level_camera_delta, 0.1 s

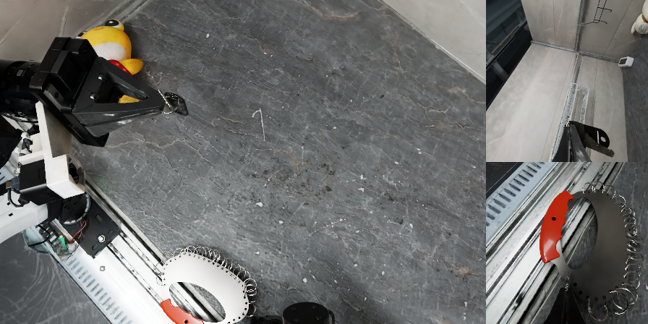R -3 703 -101, -56 78 27, 24 -16 96, 2. L -92 359 157, 97 -16 -18, 12 97 -21, 2. Camera 750, 0 97 26, 100 0 0

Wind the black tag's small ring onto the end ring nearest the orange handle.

R499491498498500500498 L500500500500500500498
